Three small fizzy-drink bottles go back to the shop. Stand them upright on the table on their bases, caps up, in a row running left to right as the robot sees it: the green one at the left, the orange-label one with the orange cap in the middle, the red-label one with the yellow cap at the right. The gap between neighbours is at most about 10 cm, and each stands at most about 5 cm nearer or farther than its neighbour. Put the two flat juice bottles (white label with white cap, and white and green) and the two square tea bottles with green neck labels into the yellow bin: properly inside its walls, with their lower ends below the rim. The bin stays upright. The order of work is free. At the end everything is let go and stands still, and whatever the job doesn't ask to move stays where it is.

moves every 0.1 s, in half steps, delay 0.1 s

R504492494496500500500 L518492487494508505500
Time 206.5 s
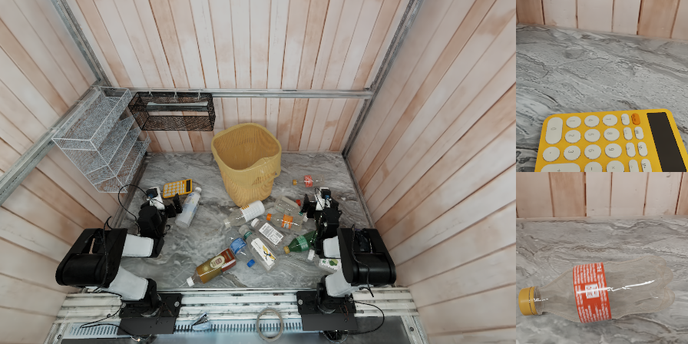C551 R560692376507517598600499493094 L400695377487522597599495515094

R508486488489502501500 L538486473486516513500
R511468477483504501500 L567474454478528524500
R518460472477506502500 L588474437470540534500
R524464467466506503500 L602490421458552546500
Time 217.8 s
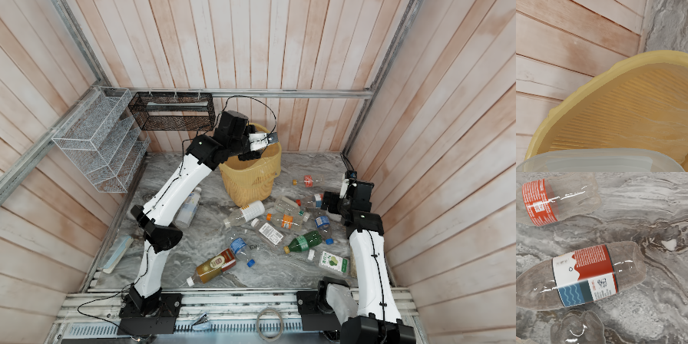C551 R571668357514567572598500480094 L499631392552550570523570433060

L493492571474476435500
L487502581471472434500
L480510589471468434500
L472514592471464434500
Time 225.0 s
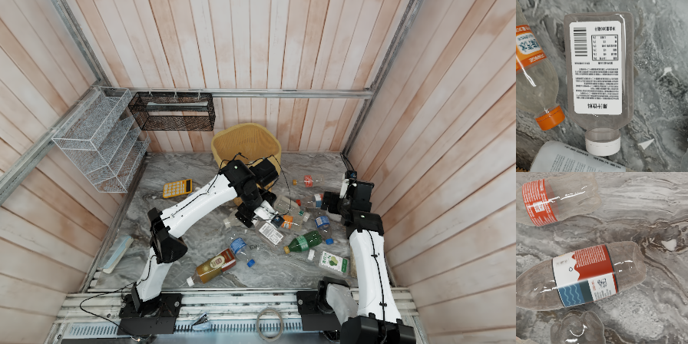C551 R571668357514567573598500480094 L500673339527596499432518429088

L501496502
L501496502
L501496502
L501496502
L514524498503500501506
L529552495502498504506
L547596491502496508500
L563620493503492507500
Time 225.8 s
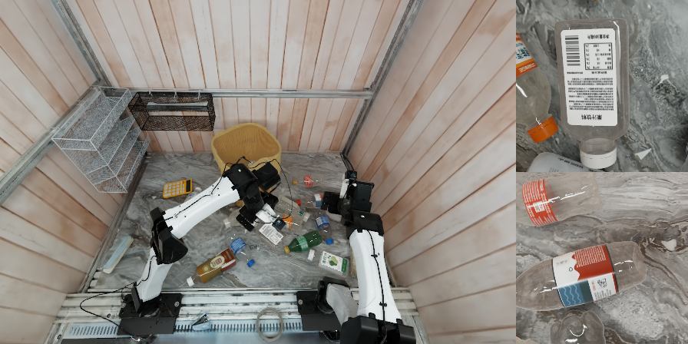C551 R571668357514567573598500480094 L501677337526597497431516429093

L567644502506490508500
L566658509507488510500
L554640517509490505500
L544618524509490500500
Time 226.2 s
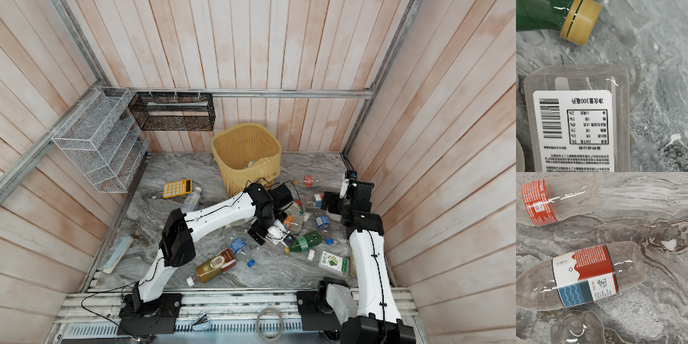C551 R571668357514567573598500480094 L511699333519598496430511429093

L533592524508492498500
L529578524507492497500
L522566519508494498500
L512560512505496502500
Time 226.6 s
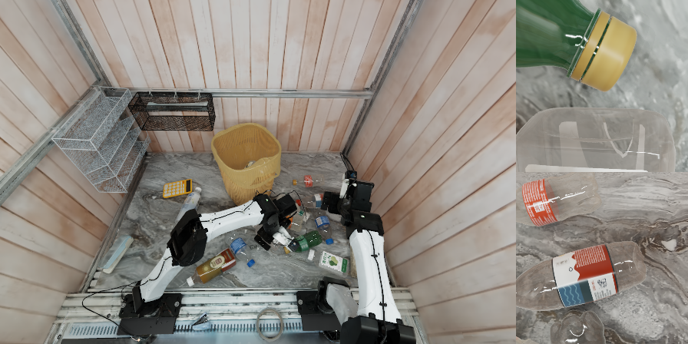C551 R571668357514567573598500480094 L515712334520598498432513428093

L510542511505496502500
L504532509503496503500
L499526507503496503500
L496524506503496505500
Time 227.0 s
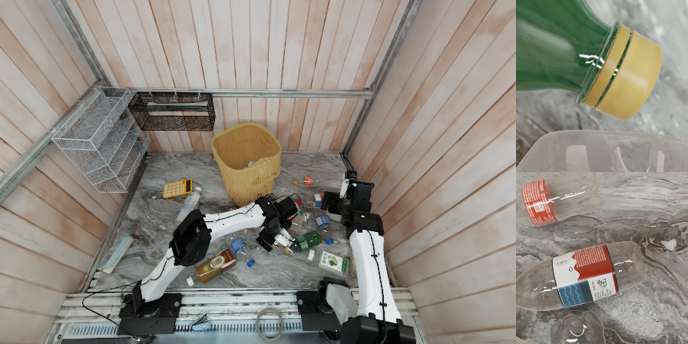C551 R571668357514567573598500480094 L517715335522598499432515428093

L494524505503496505500
L496520506503496505500
L496518506503496505495
L496516502502498504495
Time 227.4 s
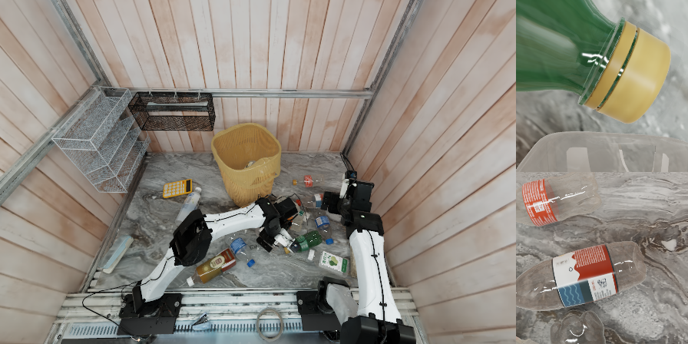C551 R571668357514567573598500480094 L517717335521598500433514427092

L498508501501498502490
L500500500500500500490
L501496502500500500490
L500498500500500500490
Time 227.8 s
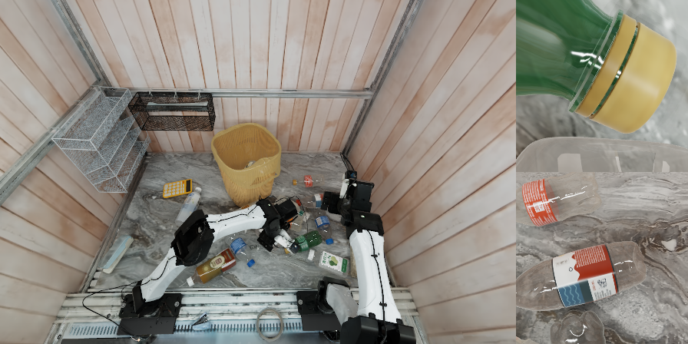C551 R571668357514567573598500480094 L517719336520598500433514427079

L500496500500500500490
L500496500500500500490
L500498500500500500490
L500496500500500500490
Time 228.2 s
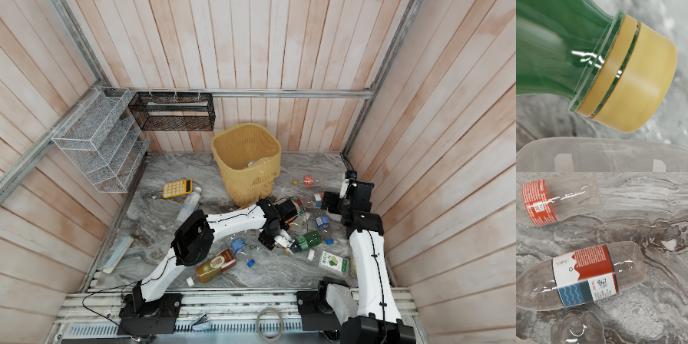C551 R571668357514567573598500480094 L517719336520598500433514427069

L500496500500500500490
L500498500500500500495
L500498500500500500495
L500466500500500500495
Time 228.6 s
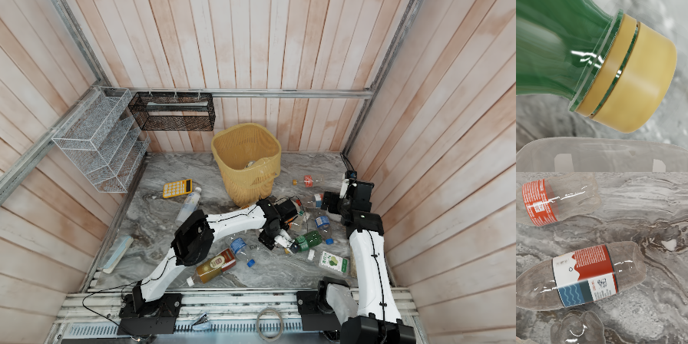C551 R571668357514567573598500480094 L517719336520598500433514427068

L500434500500500500505
L500394500
L497372499
L489388494
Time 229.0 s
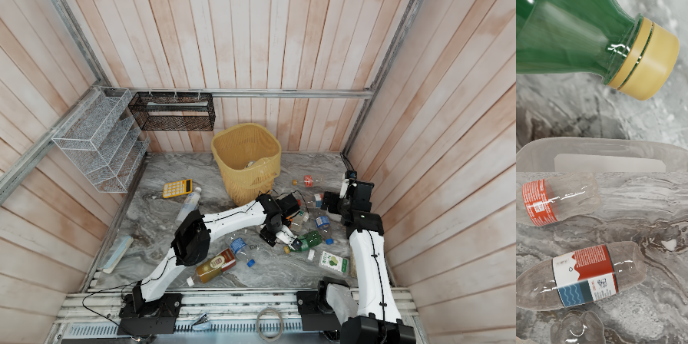C551 R571668357514567573598500480094 L518708337521598501434516427068

L482414491496500506500
L474468486494500511500
L476500487492500512500
L480516490494500511500
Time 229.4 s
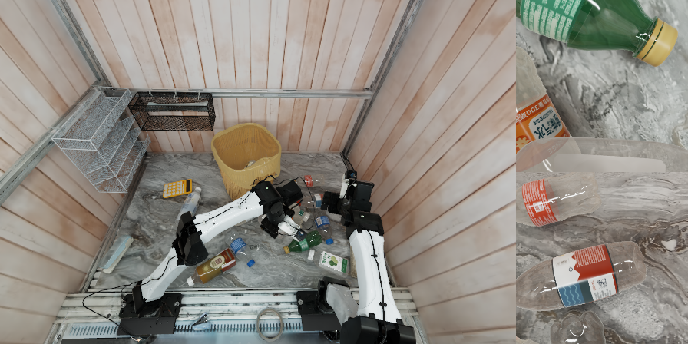C551 R571668357514567573598500480094 L519693337524597503434518427068

L489512494496500506500
L495508498
L497506499
L497506499
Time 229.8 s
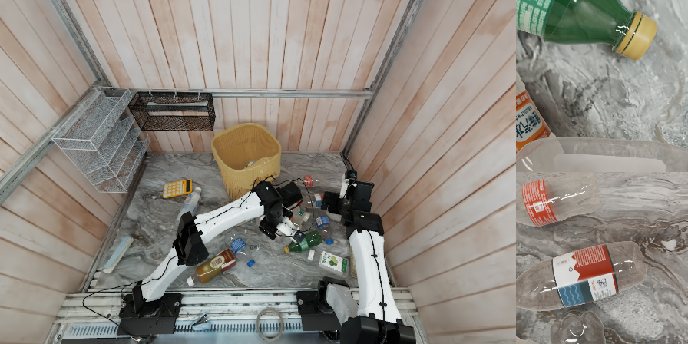C551 R571668357514567573598500480094 L517694336521598501434515427068

L497506499
L497506499
hold
hold
L503496501
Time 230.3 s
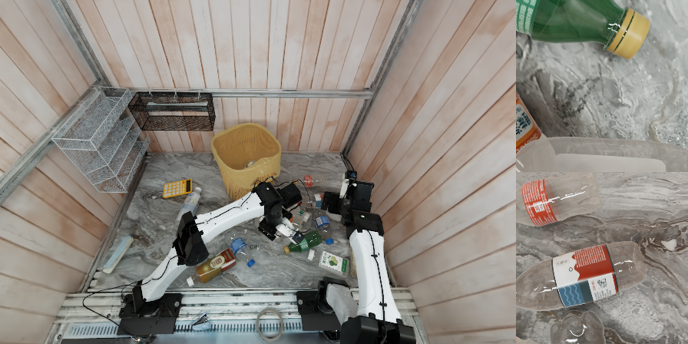C551 R571668357514567573598500480094 L516695335519598500433513427068

L503496501
L503494503
L503494501
L503494501
L503494501
L503494501
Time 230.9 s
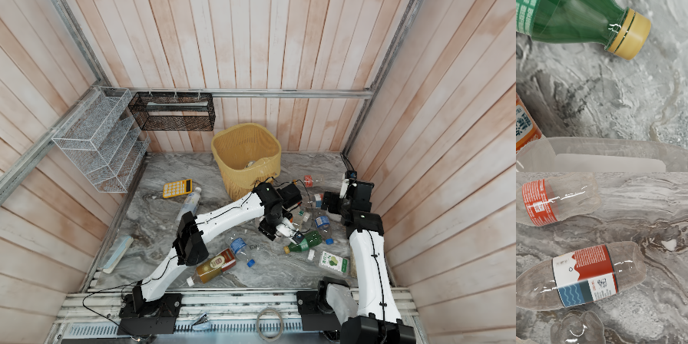C551 R571668357514567573598500480094 L516695336519598500433513427068

L500494500
L500494500
L493462503509494496500
L484430508516488492500
L471378513528478485500
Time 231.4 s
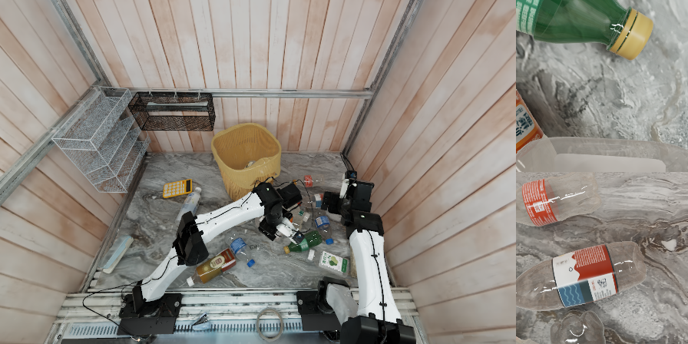C551 R571668357514567573598500480094 L516695336519598501434514426068

L463332520539470475500
L458306524546464470500
L458306528547460467500
L457320535544458466500
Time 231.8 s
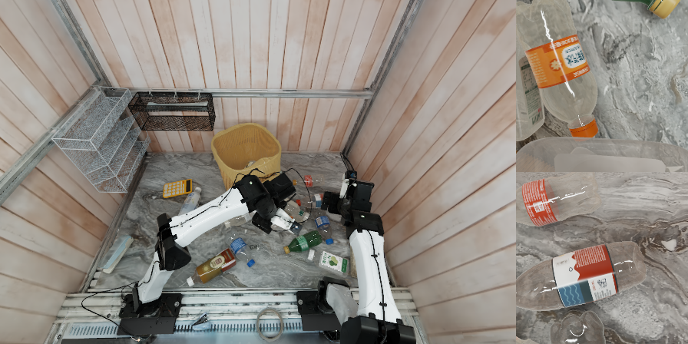C551 R571668357514567573598500480094 L511672338529593521447534422068

L456328543542456467500
L457332560541460465500
L458330575542464463500
L460350600541470459500
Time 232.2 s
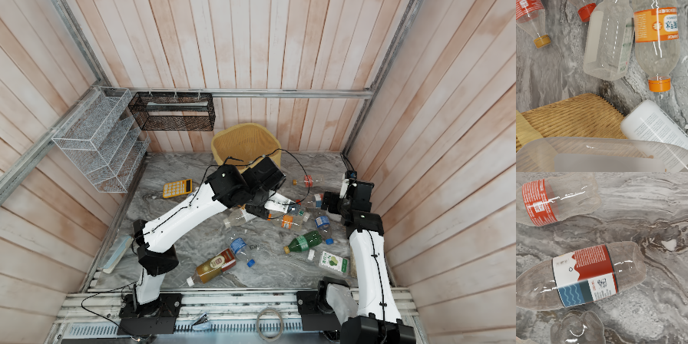C551 R571668357514567573598500480094 L508647343539581544469557424068

L462374628538472458500
L475412646532474459500
L494420648529480453500
L509430637524486451500
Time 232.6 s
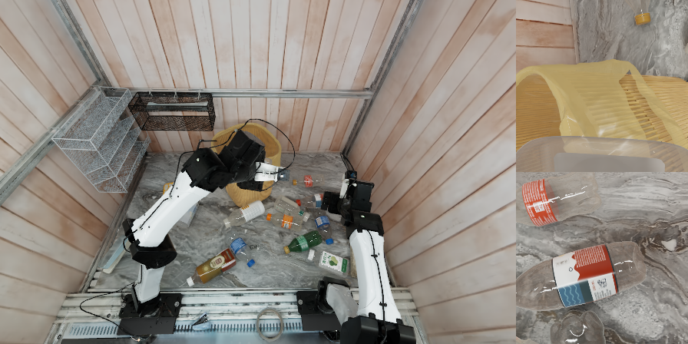C551 R571668357514567573598500480094 L502632359544566560490571430068

L520442628518490450500
L525462625510490447500
L525476625504490443500
L515484623497486437500
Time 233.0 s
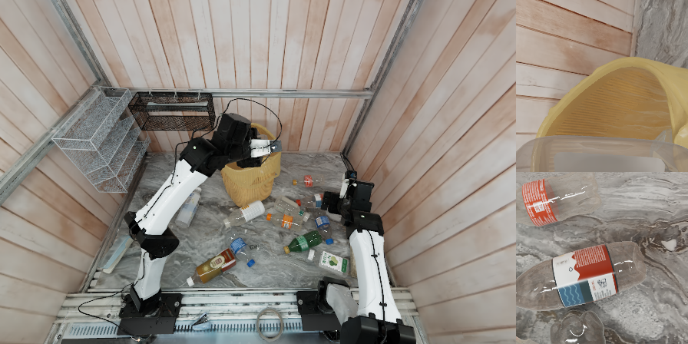C551 R571668357514567573598500480094 L500626382551551570514575435068

L508492622492484435500
L498508615482480433500
L492522612474476435500
L485540600467472438500
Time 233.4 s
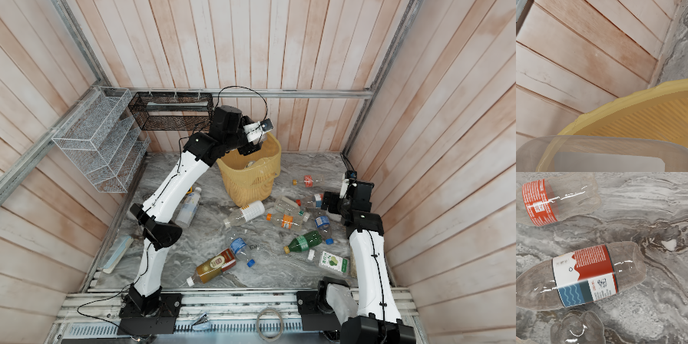C551 R571668357514567573598500480094 L498628399555542572541562433068

L479550593463468440500
L480568575459464449500
L483588568455460455500
L497610554455460466500
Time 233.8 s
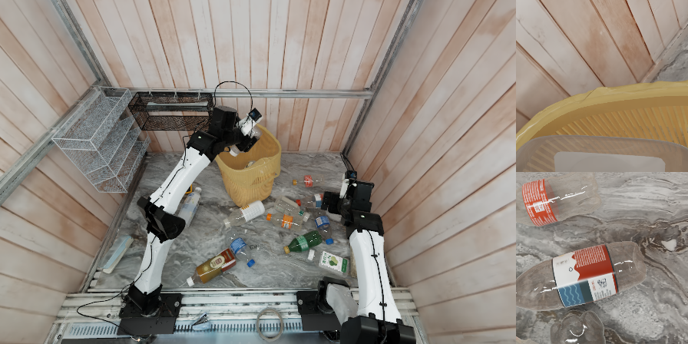C551 R571668357514567573598500480094 L493638412552544573565535432068

L505620544458462476500
L507604530466464483500
L506586523474468488500
L507560519484472490500
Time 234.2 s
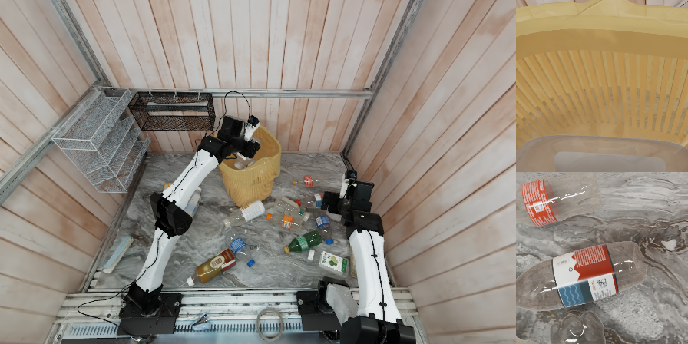C551 R571668357514567573598500480094 L494655417546555569577514438068

L510548517490476492500
L509542515493482494500
L508542516494484496500
L505528515499488498500
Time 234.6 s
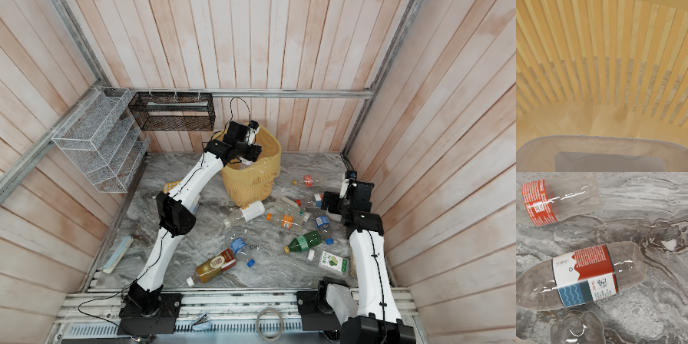C551 R571668357514567573598500480094 L494664418541560568584505445068

L504516514502490499500
L505508511504494500500
L505508511
L505508511
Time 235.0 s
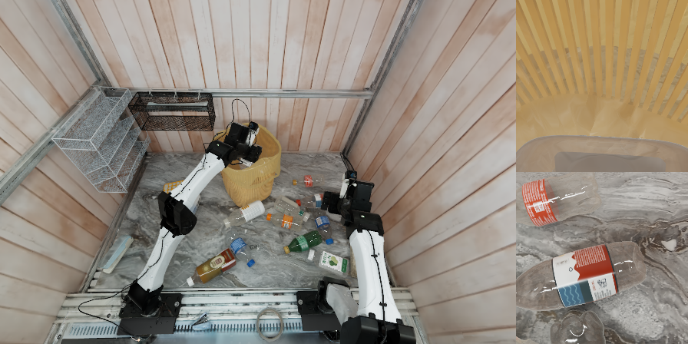C551 R571668357514567573598500480094 L494667419539562568586504448068

L505504511
L505502511
L504504509
L503508505
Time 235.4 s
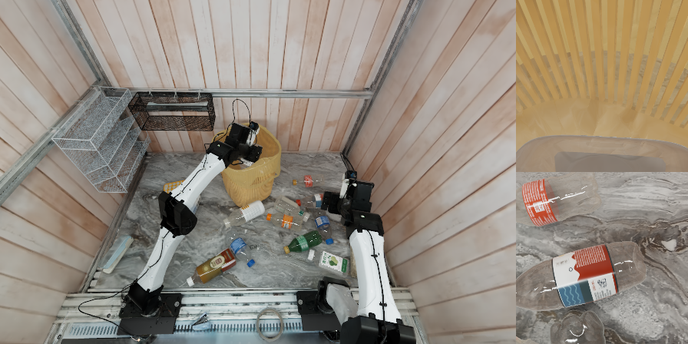C551 R571668357514567573598500480094 L495667419538561570586505450068

L502508504
L501506502
hold
hold
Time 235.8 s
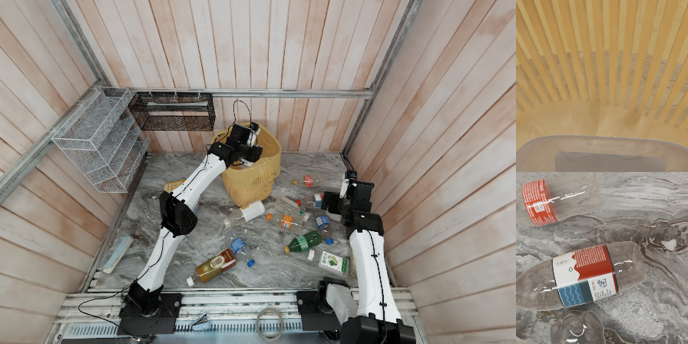C551 R571668357514567573598500480094 L495668420537561570586505450068

L499490498
L499486498
L499488498
L499488498501500497522
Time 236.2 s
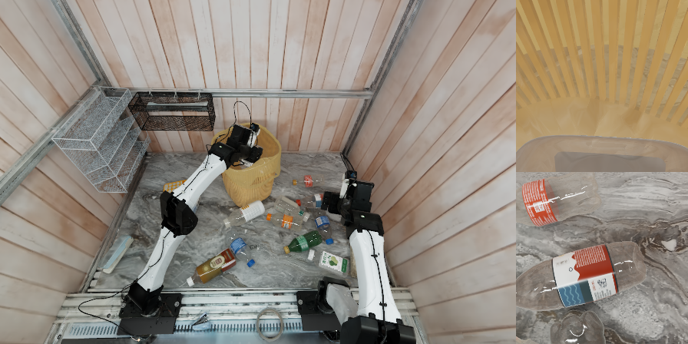C551 R571668357514567573598500480094 L495669420537561570586505450068

L499490498499500498522
L499490498499500498514
L499494498
L498516496
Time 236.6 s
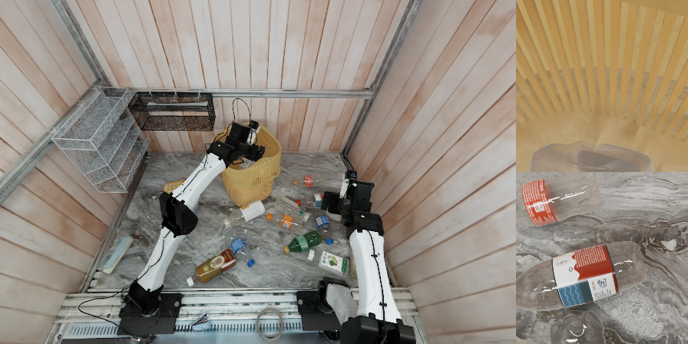C551 R571668357514567573598500480094 L495665421538558572587504450089

L498526496493502503500
L495488494500504500500
L493452490506506495500
L483394483515510491500
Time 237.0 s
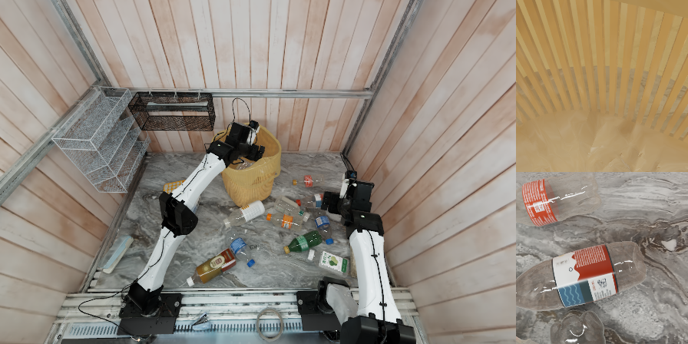C551 R571668357514567573598500480094 L495665420538559571587504450090

L475332474526512484500
L452290463532512479500
L430268453537508476500
L403298439532502479500
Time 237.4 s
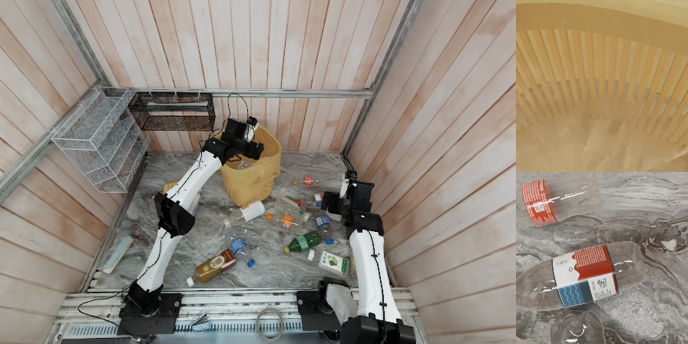C551 R571668357514567573598500480094 L493655417544556571584502446090

L395338436526500481500
L380400428515494484505
L370438424508488488505
R489506510497484484500 L358470418501482488500
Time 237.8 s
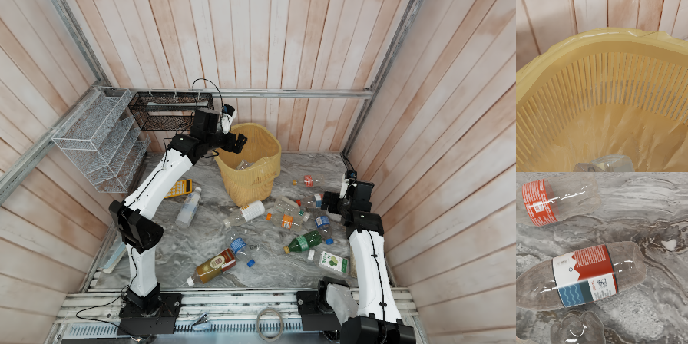C551 R571668357514567573598500480094 L475637405545549575586499449093

R479512521492468468500 L357472416501478488500
R466522540486442447500 L357482416501476488500
R456528552483424431500 L360492417502474490500
R453526559484414417500 L363512418500472496500
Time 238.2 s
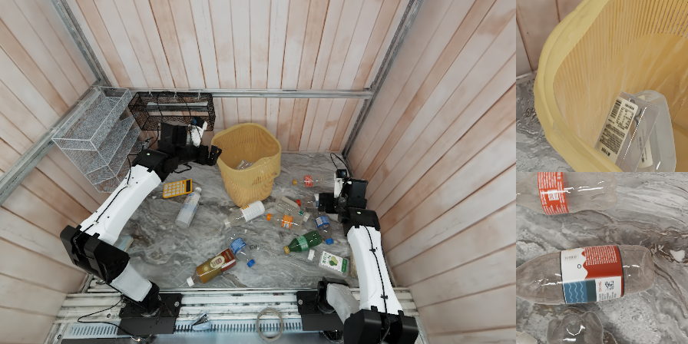C551 R567671360511570571599486499094 L451640392536554576592495461094

R450520563487408411500 L367528418499470498500
R452512567491406409495 L368538420499468503500
R453508570493404409495 L366544421498466505500
R455506569494406410500 L364544422496464506500
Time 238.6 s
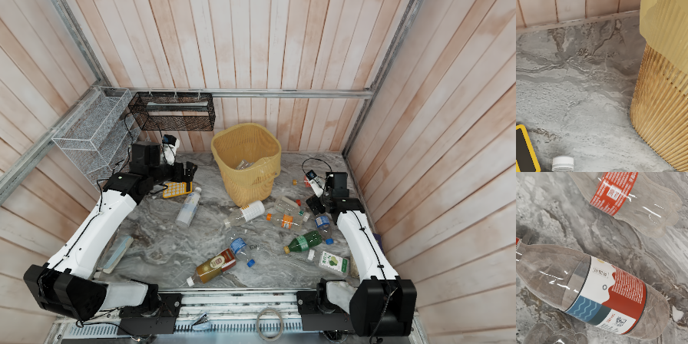C551 R558678368506574567576453545091 L429649378523559578597493477094

R454508568494408412500 L362548421495460509500
R460508556495420423500 L364554420493458510500
R465506549497430433500 L368560420492458510500
R477500535498448448500 L386552430492462510500
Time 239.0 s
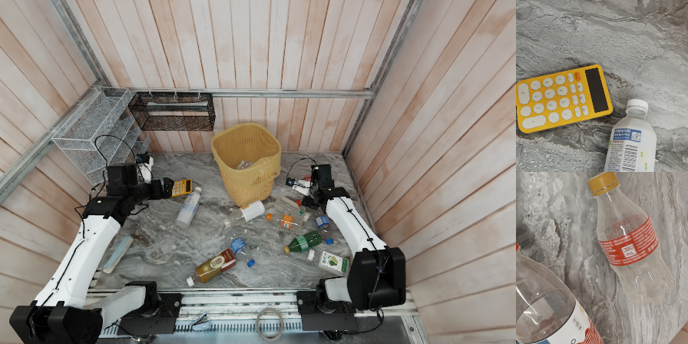C551 R552682376505575565533437570090 L409658367506562578600494497094

R482498528499460461500 L403544439493466510500
R491494518502476475500 L433528456495476509500
R494494511501486484500 L451516465497484508500
R494496507500492491500 L471504480501492506500
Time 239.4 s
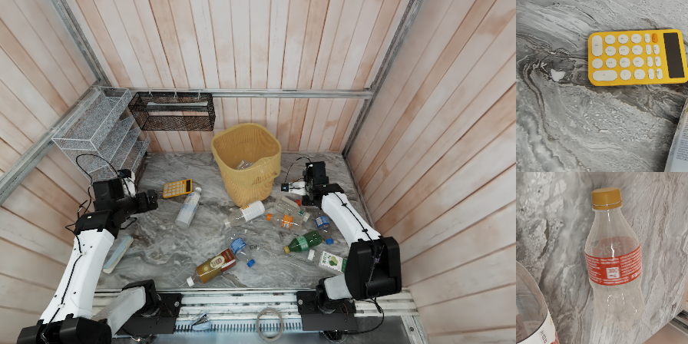C551 R549683380506575566502434575090 L392668357489568573598497518094

R494496505500496496500 L483498486503496505500
R494496505 L491494491503500505500
R494498505 L494492492503500507500
R495498503 L494492492503500507500
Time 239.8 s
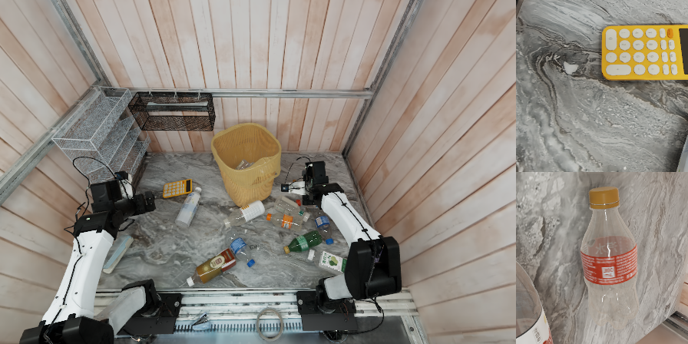C551 R549683381506575566499434575090 L390669356487568572598497521094

L494492492503500505500
L495492494
L494496496
L497500497
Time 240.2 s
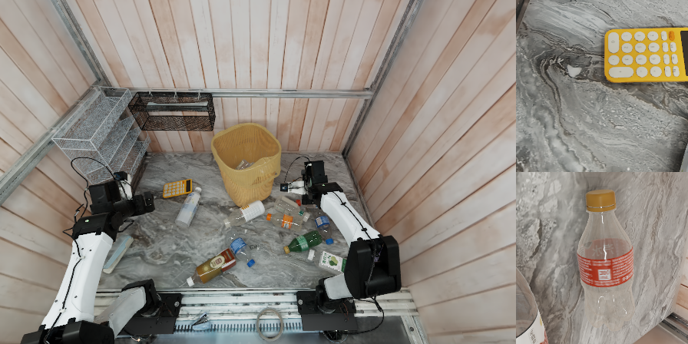C551 R549682381506575566498434575090 L390668356486567573598499521094

hold
hold
hold
R518514516488502497500
R535524532477506498500
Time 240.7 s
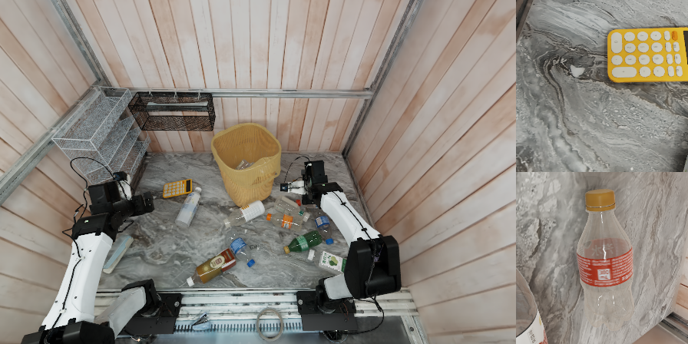C551 R549682381506575566498434575090 L389668355485567573598499521094

R549536548467510495500
R559546547459512497500
R552548540454510497500
R543550535453508498500
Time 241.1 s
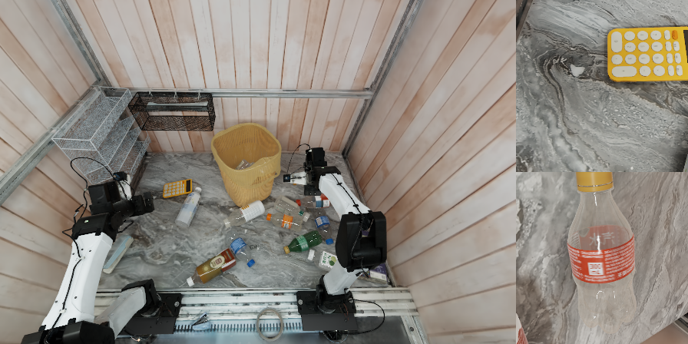C551 R555686392512583555501444583090 L389668355485567573598499521094

R528550527454506497500
R521552521454504497500
R512560521452504491500
R507566525448502487500
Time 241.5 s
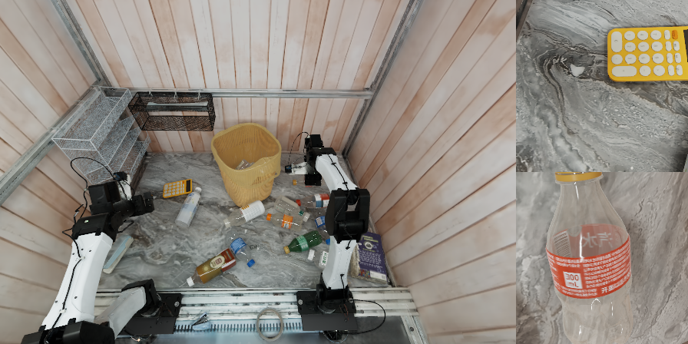C551 R558690402514590542502458591090 L389668355485567573598499521094

R503576521450500483500
R501582506452498483500
R503592483458498486500
R511594477466498489500
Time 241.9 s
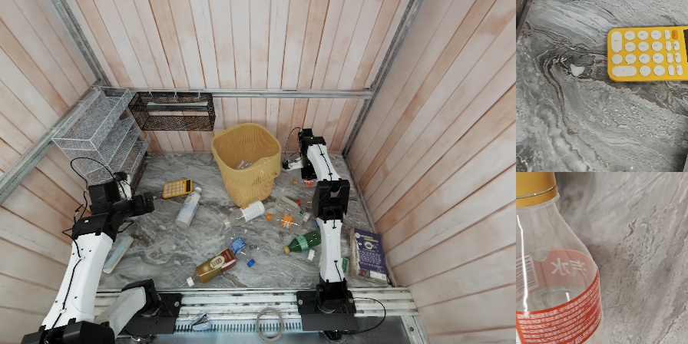C551 R558701415521594526500473596090 L389668355485567573598499521094

R523588474474500492500
R529580482482500495500
R526572486488500497500
R524566489490500498500
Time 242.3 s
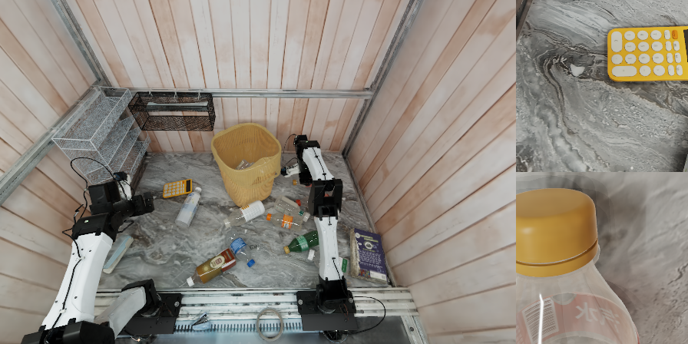C551 R558711414524596517498483598090 L389668355485567573598499521094

R524550489492500497500
R522538490493502499500
R518530487491502500500
R517526483491502500500
